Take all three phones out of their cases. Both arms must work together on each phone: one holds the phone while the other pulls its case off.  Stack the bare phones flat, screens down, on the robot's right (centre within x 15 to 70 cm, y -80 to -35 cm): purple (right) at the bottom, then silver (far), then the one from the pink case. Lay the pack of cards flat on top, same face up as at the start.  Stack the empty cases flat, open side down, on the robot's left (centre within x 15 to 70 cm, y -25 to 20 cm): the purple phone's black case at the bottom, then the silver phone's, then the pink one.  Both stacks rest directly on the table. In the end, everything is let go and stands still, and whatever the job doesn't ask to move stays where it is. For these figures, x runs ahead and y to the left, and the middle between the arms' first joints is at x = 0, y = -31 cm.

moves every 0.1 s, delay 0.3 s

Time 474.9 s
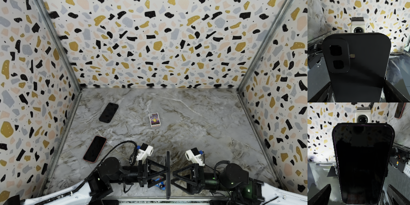C549 R517652297400500509500600500087 L513654301600495501495400501074

R499501494499501498500
R499501497
hold
hold
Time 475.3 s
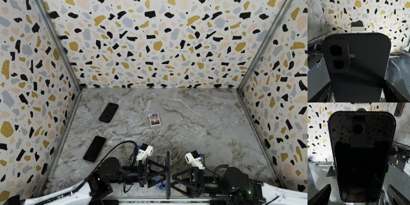C549 R516653295400501510501600500087 L513654301600495501495400501074

hold
hold
R500499498
R500498498
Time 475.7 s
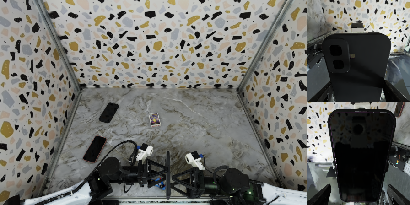C549 R516653294401501511501600500087 L513654301600495501495400501074

R500496499
R500495499
R500494499
R500495499
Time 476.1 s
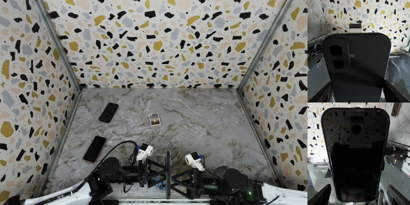C549 R516654294401504511503600499087 L513654301600495501495400501074

R500497500
hold
hold
hold
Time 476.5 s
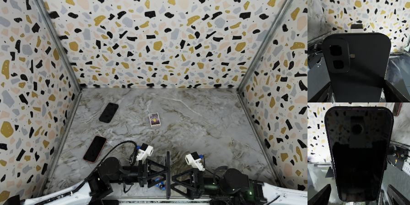C549 R516653294401503510503600499087 L513654301600495501495400501074

R498499501
R495499501
R494498501
R492498501
R495496500
R497494500
R499492500501500503500
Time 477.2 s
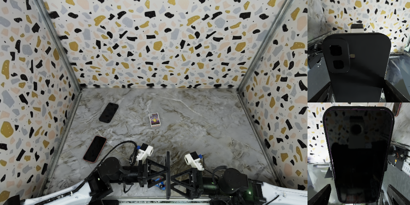C549 R515654294401504511504600499087 L513654301600495501495400501074

R499492500501500503500
R499493500501500503500
R499495500
R499496500
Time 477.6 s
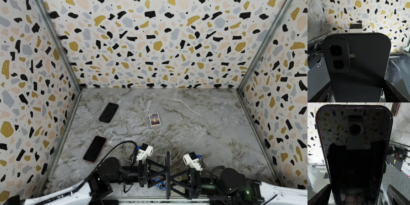C549 R514654294401505510505600499087 L513654301600495501495400501074

R499497500
hold
hold
hold
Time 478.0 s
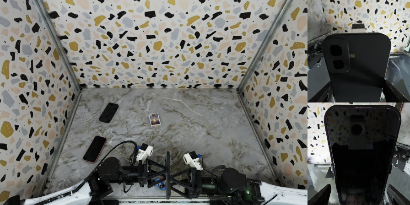C549 R514653294401503511503600499087 L513654301600495501495400501074

hold
R500501500500500500468
R500501500500500500468
R501498500500500501482
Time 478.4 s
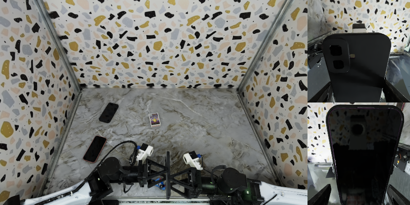C549 R514652294401502511502600499087 L513654301600495501495400501074

R501498500500500501483
R500499500500500501483
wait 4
R500499500500500500515
R500499500500500500515
R500500500500500500512
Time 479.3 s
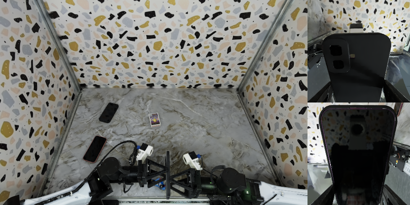C549 R514653294401503510503600499073 L513654301600494501494400500074

R500502500
R500502500
R500502500
R500502500
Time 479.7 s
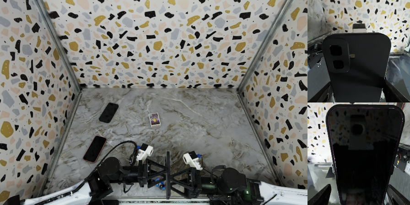C549 R514652294401502511502600499086 L513655301600495501495400501074

R500502500
R500502500
R500502500
hold
R500502500
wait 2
R502501496
R503501493
R504502492
R505502494
R505502495
R504504495
R503505497
